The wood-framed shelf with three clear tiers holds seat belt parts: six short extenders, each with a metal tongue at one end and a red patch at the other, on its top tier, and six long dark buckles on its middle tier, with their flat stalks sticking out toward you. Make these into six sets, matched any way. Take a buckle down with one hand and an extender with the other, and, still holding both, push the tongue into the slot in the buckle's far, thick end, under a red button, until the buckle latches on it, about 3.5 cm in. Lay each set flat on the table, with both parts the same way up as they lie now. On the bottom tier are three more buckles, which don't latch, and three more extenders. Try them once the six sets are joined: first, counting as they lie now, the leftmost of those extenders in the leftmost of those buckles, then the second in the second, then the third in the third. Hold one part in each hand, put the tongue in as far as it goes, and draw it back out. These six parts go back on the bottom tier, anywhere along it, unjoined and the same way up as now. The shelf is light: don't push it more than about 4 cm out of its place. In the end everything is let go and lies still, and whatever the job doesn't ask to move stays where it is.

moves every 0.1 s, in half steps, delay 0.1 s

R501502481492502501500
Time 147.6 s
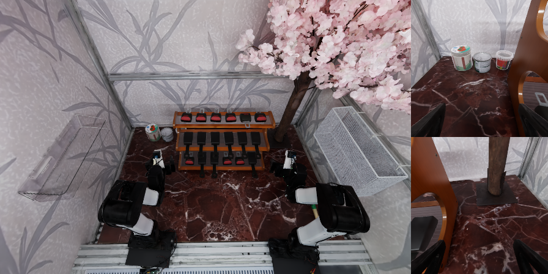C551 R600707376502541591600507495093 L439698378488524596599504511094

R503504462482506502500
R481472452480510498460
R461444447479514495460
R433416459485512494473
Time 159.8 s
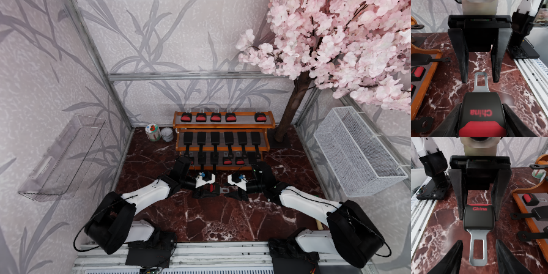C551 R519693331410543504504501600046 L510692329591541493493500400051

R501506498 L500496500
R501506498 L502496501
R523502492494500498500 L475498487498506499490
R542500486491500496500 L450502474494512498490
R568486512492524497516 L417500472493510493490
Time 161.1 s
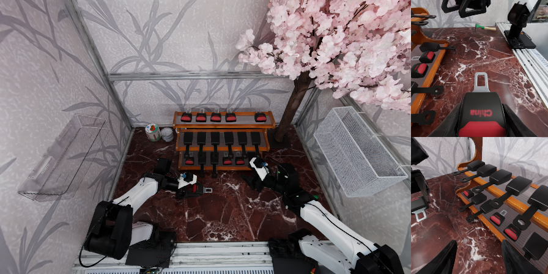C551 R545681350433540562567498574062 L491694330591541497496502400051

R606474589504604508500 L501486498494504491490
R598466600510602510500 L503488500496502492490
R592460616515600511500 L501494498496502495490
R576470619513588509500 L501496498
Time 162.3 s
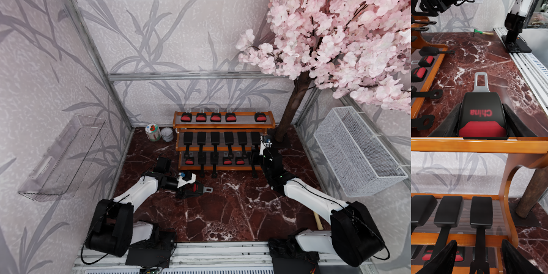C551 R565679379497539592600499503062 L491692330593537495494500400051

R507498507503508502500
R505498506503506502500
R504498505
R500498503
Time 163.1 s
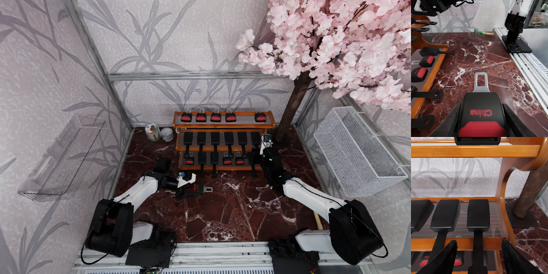C551 R566679380500537593600501500062 L491692330593537495494501400051

R490500520504490501500
R485498541510482503500
R488512558509484501500
R497520562507490500500
R499520549504494498500
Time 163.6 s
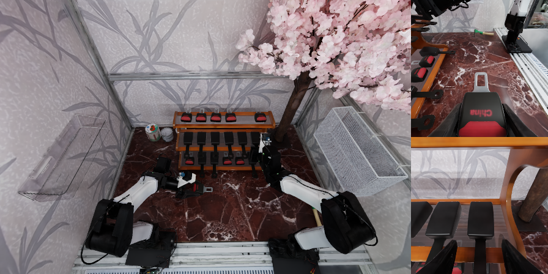C551 R566682386497536593600502503062 L491692330593537495494501400051

R500520534500496497500
R499506519
R497498510
R498496503
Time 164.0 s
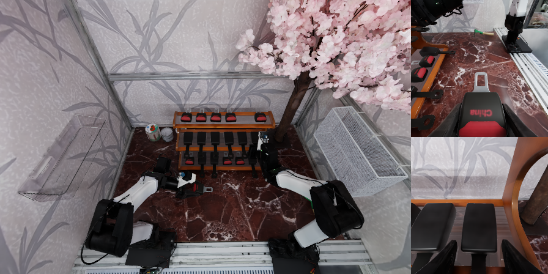C551 R566686391497536593600501502062 L491692330593537495494501400051

hold
hold
hold
hold
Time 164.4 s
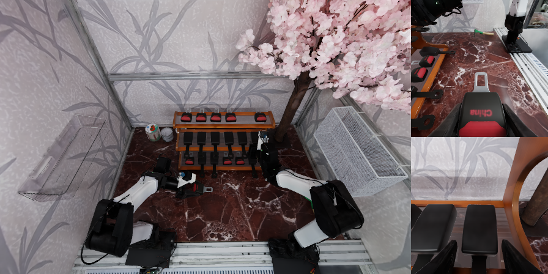C551 R566685391497536593600501503062 L491692330593537495494501400051

hold
hold
hold
hold
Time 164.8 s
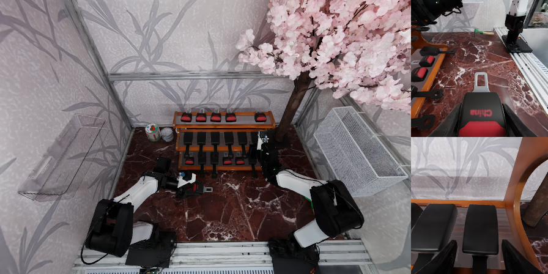C551 R566685392496536593600500505062 L491692330593537495494501400051

R502500501500500500460
R500500500500500500460
R500500500500500500460
R500500500500500500460
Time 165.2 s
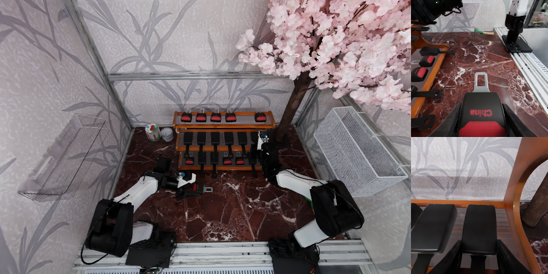C551 R566685392496536593600500505046 L491692330593538495494501400051

R500500500500500500460
R502494494494502498490 L517496510503496500490
R505486486490502497490 L536494521506492499490
R503466458488500496490 L546496508503496500490
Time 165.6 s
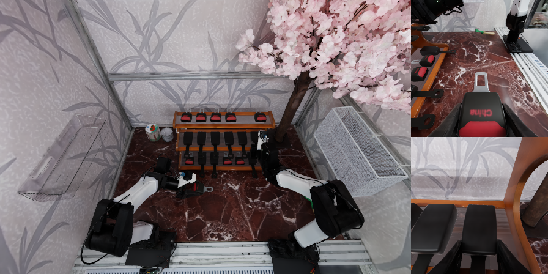C551 R566685392496537593600500505046 L492692330592538495495500400051

R502448430488496496490 L542492496501500498490
R484430407493476500490 L526490499
R464430393494458501490 L514488505
R445448389493432503490 L506488509506498499490
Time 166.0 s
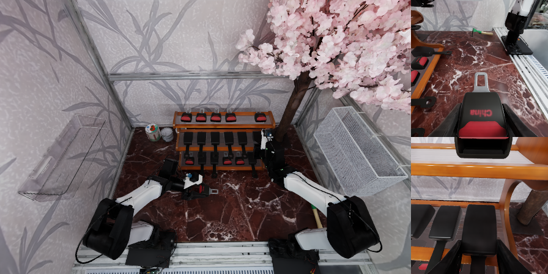C551 R566674384492538592600500509046 L498693329592538493494498400051

R432468386492412501490 L504488508507498497490
R430492388493404500490 L504490505507500497490
R434508386496404499490 L504490505507500497490
R432536379500404500490 L503492502506500499490
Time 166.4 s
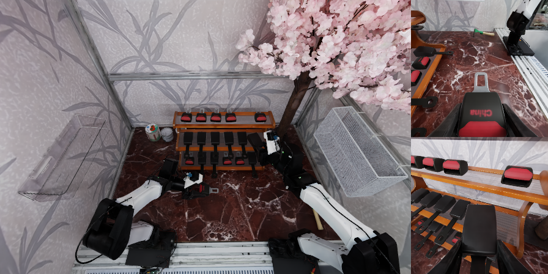C551 R559664370459536584590501544046 L498693329592538494495498400051

R431552374502404501490 L502492501
R435570369502404501490 L502494501
R437574368503406502490
R441576366502406504490
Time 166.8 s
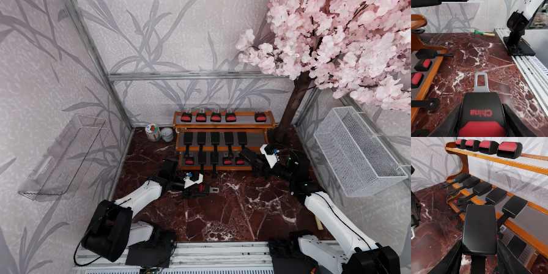C551 R551672355428537559564501577046 L498692330592538495495500400051

R445578364502408504490
R447578375502414504490
R451580380499420504490
R444564413499440502490
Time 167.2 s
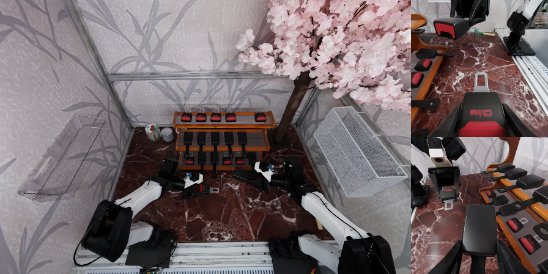C551 R543684341411537527528498596046 L498692330592538495495500400051

R436546439500458500490
R442528453496474502490
R457518464493484503490
R479514478492494501490
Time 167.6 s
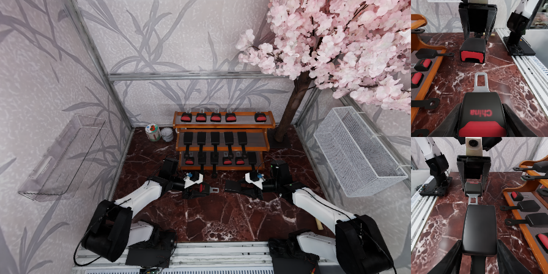C551 R534690333408538507506497600046 L498692330592538495495500400051

R490512483490498500490
R498514486488500499490
R500516483487500501490
R500516483487500501490
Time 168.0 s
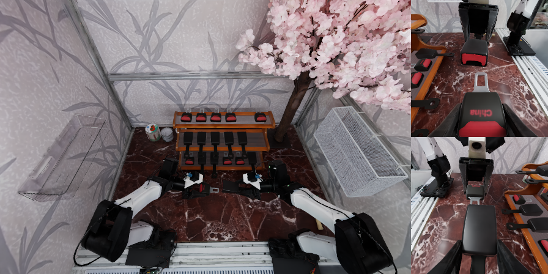C551 R532690333407537506505496600046 L498692330592538495495500400051

R498516482488498499490
R499510484490498500490
R498506489493498500490
R501506491493498500490
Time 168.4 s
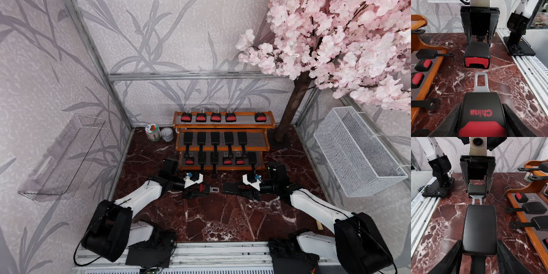C551 R532692331407537505505499600046 L498692330592538495495500400051

R500504493
R500502493
R501500496
hold
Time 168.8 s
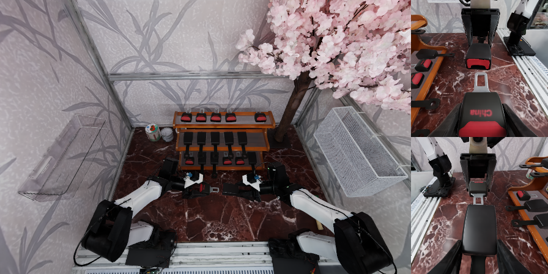C551 R532692331408538504505501600046 L498692330592538495495500400051

hold
hold
hold
hold
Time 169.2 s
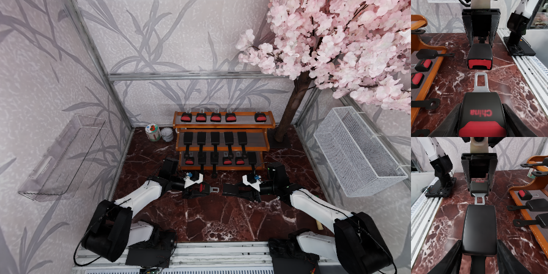C551 R532693330407538503504503600046 L498692330592538495495500400051

hold
hold
hold
hold
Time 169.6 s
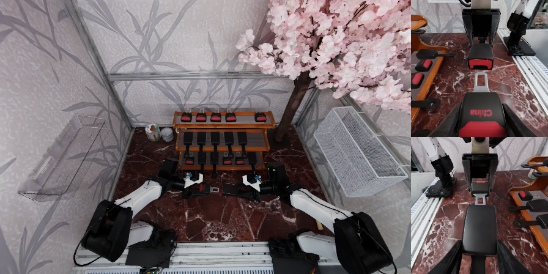C551 R532692330407538503504502600046 L498692330592538495495500400051

L505502506502498501490
L511502513502494504490
L515500511502494504490
L516500509
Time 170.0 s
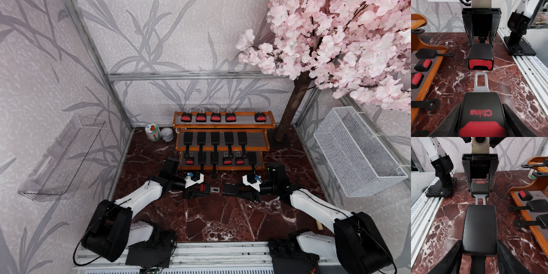C551 R532692330407538503504502600046 L499692330592539496495500400051

L515498506
L514498505
L511502505503496502490
L509506504502496504490
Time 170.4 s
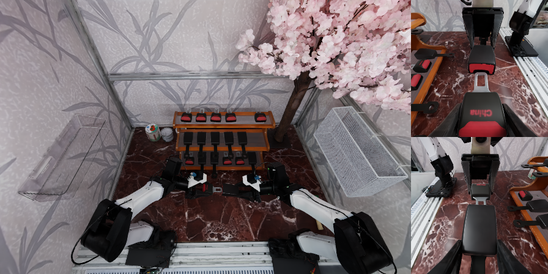C551 R532692330407538503504502600046 L502692330592540496496500400051

L508506503504496505490
L509506504504496505490
R498496503 L512500504503498502490
R498494503 L515494503503498500490
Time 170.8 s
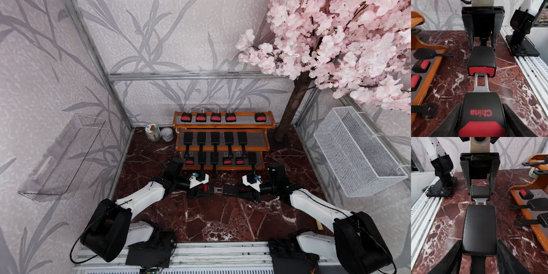C551 R532693330408538502504504600046 L504692329591541497496500400051

R495492504 L519492501503506492490
R495494504 L522492501504514488490
R490496503 L518500506503514490490
R486496502 L516506505500514490490
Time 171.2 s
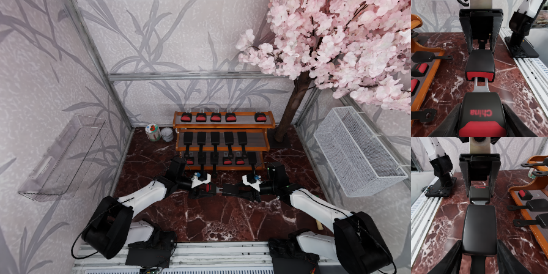C551 R532693330408538503504502600046 L506692330592540494494500400051

R480490500503498502490 L517500497501512491490
R477486501506498505490 L517494493504512491490
R479480502510496507490 L517488490507510490490
R479476502511494508490 L518482488507512490490
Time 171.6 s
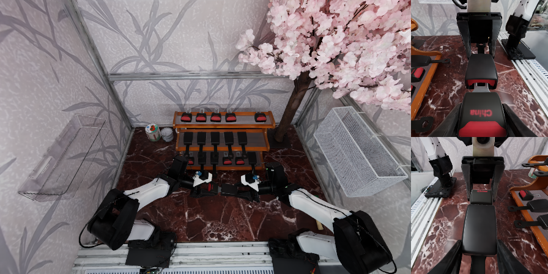C551 R530693330408538503504502600046 L508692330592537490490500401051

R483478500510494507490 L514486491506510492490
R483478500511494508490 L514488491506510492490
R483478500511494508490 L514486491506510492490
R483478500511494508490 L514486491506510492490
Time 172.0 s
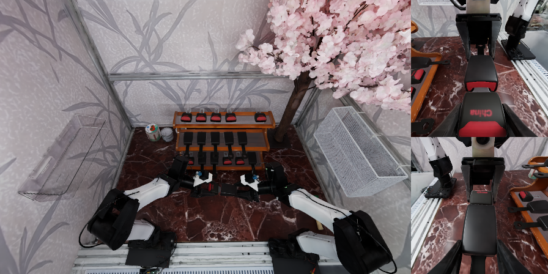C551 R530692330408538503504503600046 L508692330592537490489500401051

R489488502506496505490 L509496494504506495490
R495496504504500501490 L503504500501502498490
R502502504503502500490 L496508502499500502490
R510508503500504497490 L488514503498498503490
R509506501 L488512503
R507506500 L490512500
R506506499 L493512500
R506506499 L492512501
R506506499 L492512501
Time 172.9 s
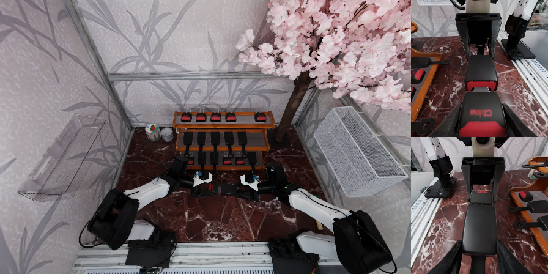C551 R530693330408538503504502600046 L508692330592537490489501401051

R506506499 L493512500
R506506499 L493512500
R506506499 L493512500
R506506499 L493512500
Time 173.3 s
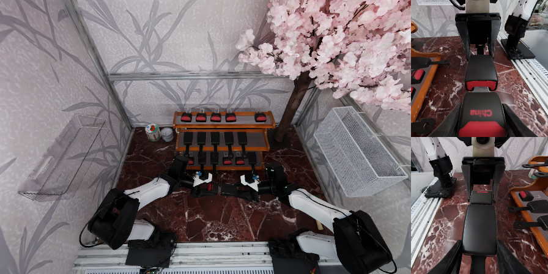C551 R530693330408538503504502600046 L508692330592537490489501401051

R504506501 L493510500
R504506501 L493510500
R504504501 L493510500498496503490
R504506501 L493510500498496503490
R504506501 L493510500498496503490
R504504501 L493510500
R504506501 L493510500
R504504501 L493510500496496505490
R504506501 L493510500496496505522
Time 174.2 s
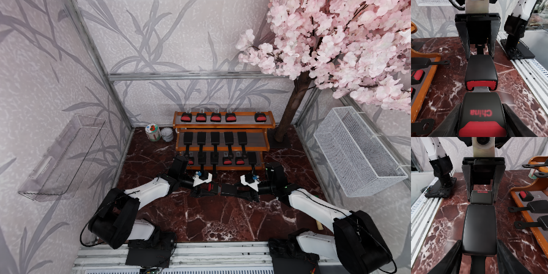C551 R530693330408538503504502600046 L508692330593536489488501401051

R504506501 L494510498498496503522
R504506501 L494510498498496503520
R496500495 L504502495
R493496493 L508494496
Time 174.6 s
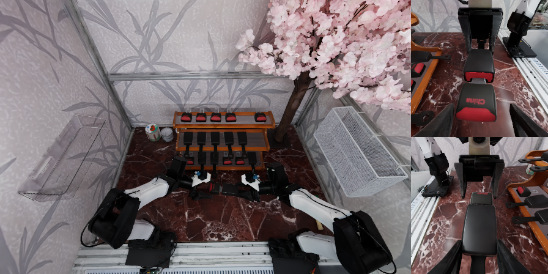C551 R532694331409540505507504600046 L506694331592539491491498400071

R494494495 L507492497
R484502508509502504490 L497478498498500499500
R473510520517506507490 L486464499493496503500
R424512509516510512490 L481438540499472502491
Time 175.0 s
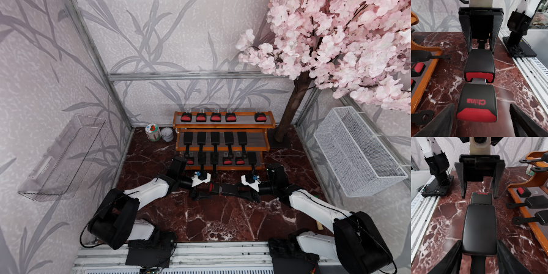C551 R531695330408539506507502600046 L506693330592539491492497400072

R381508500514514518490 L479418584504448498491
R349506477510510517490 L476416618507424497494
R341502474508512520490 L475418640507408493500
R347504473509512519490 L471430642507400493500
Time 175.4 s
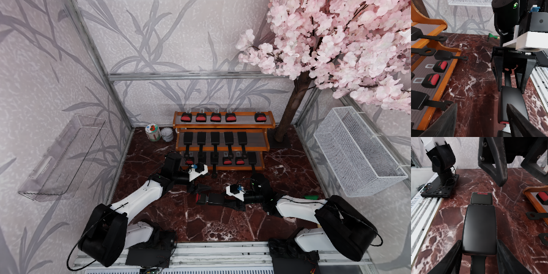C551 R513703321408539501501501600046 L502684339591540513515499401063

R348508471506510519490 L468438637509396491500
R377504483509508519490 L461450622509396491500
R404502490509504521490 L456458612510396490500
R446506500509504519490 L451466605510394490500
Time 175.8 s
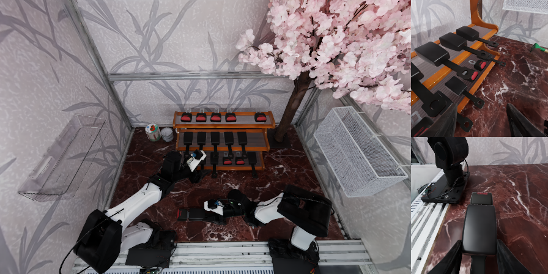C551 R492713309409541494495503600046 L499680356574541553558501418063

R467512501507502517490 L447470600511394491500
R478510504507500515490 L446480595510396493500
R481508499507498515490 L446476592510396493500
R486506499505498511490 L449466587515398493500
